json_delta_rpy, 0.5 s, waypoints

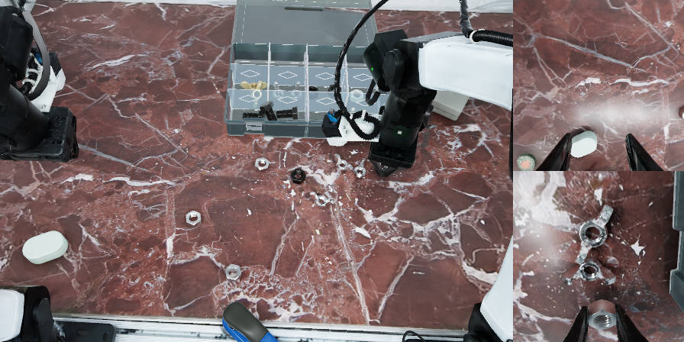R 321 -203 28, -2 -1 -100, 97 -24 -2, 23. L 247 305 142, 27 0 -96, 0 -100 0, 49. Camera -124 -5 708, 53 3 -85, 5 -100 0

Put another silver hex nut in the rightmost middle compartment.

{"right": {"position": {"x": 113.3, "y": 13.4, "z": 85.7}, "rotation": {"roll": 7.5, "pitch": -10.9, "yaw": -47.2}, "grip": 0.12}, "left": {"grip": 0.53}}
